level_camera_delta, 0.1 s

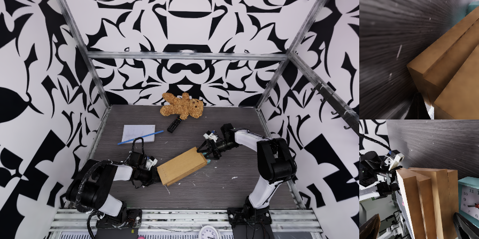R 145 782 408, -86 48 -17, 48 87 6, 95. L -72 874 300, 81 59 1, 59 -80 8, 0. Camera 885, 2 77 64, 100 -3 0

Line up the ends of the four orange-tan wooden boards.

R482485483490495516500 L507500494499504498500
